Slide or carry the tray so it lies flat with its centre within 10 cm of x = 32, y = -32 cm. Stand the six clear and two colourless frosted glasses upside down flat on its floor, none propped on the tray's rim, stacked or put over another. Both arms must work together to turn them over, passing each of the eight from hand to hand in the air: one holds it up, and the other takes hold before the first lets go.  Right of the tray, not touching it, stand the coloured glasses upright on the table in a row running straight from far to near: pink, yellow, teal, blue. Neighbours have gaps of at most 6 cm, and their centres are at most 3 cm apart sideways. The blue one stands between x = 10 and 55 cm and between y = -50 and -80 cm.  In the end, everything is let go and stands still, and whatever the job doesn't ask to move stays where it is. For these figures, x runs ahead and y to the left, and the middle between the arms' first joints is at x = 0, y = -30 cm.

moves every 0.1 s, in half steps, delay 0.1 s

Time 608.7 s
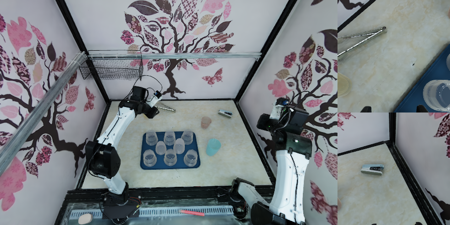C551 R613635350530550581594499466030 L471664388544572554572508431039

L394528575504486491500
L409534579504488491500
L446532572506494493500
L472528565508496493500
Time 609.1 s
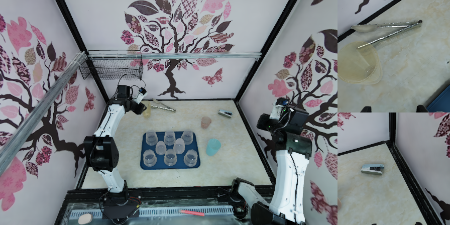C551 R613635350530550581594499466030 L455669398540571559579506439039

L498526549505502495500
L508528537503504495500
L509516524
L507508514
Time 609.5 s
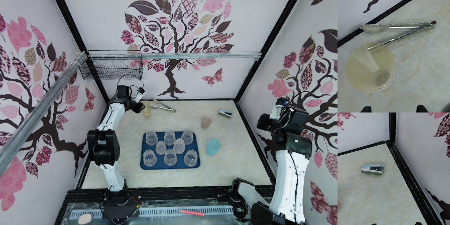C551 R613635350530550581594499466030 L452675405539570560580506440039

L506500510
L507500508
L507502506
L507502506
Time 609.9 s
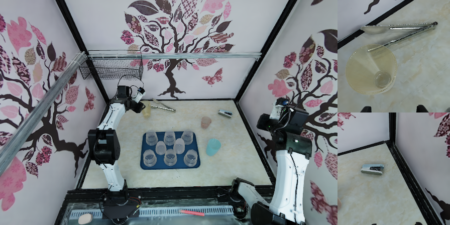C551 R613635350530550581594499466030 L453675406539569560580507440039

L505502505
L503502503
hold
hold
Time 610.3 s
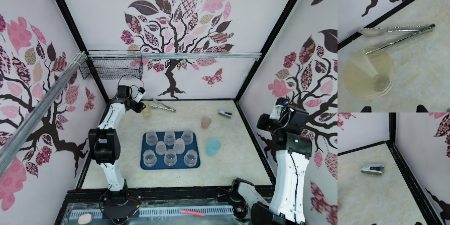C551 R613635350530550581594499466030 L454675407542568560579506439039

hold
hold
L504506511500496500500
L507512524
L519524545
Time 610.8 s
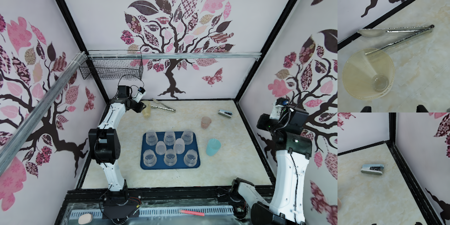C551 R613635350530550581594499466030 L454675408542568560579505439039

L526532559502496502500
L538546563
L539554564503498503500
L530558551
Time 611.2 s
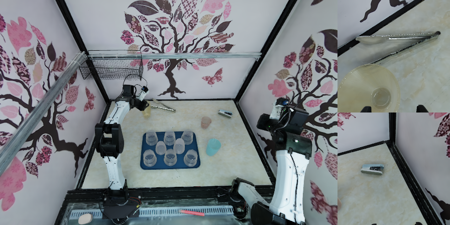C551 R613635350530550581594499466030 L460682417543568560579504439039

L520558541
L511548525501496504500
L509542514499496504500
L505532507497496503500
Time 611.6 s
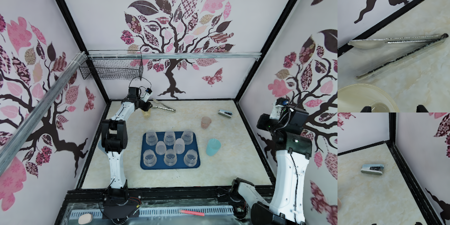C551 R613635350530550581594499466030 L463690422543567560579504438039

L502522502497496503500
L498518500497496503500
L498514500497496505500
L498514498497496505500
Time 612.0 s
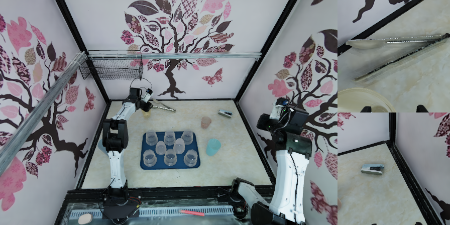C551 R613635350530550581594499466030 L463691423543567560579504439039

L498514498497496505500
L498514498
L498512498
L497512497
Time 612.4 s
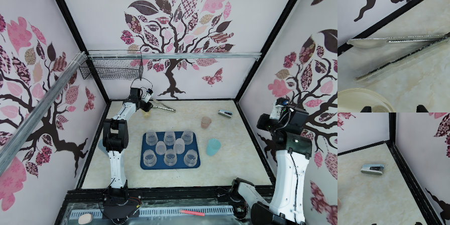C551 R613635350530550581594499466030 L463691423541568561580506440039

L499508496
L499506496
L501504496
L501506496
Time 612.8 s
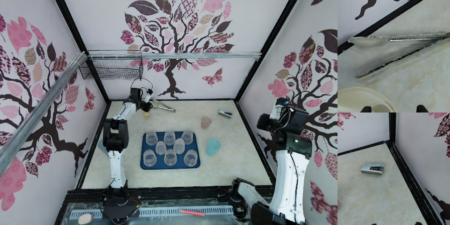C551 R613635350530550581594499466030 L463692423540569561580506440039

L501504496
L501504496
L501502496
hold
hold
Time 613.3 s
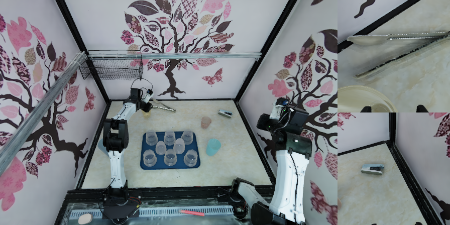C551 R613635350530550581594499466030 L463693422540569560580506440039

hold
hold
L502498500500502498460
L502498500500502498460
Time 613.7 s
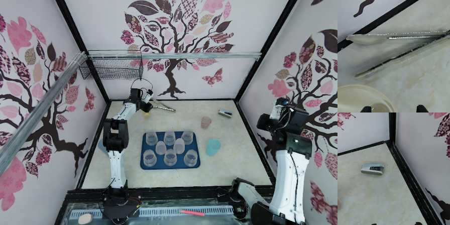C551 R613635350530550581594499466030 L463693422540569560580505440017

L502498500500502498483
L500504498500500500487
L500502498500500500487
L500502498500500500487
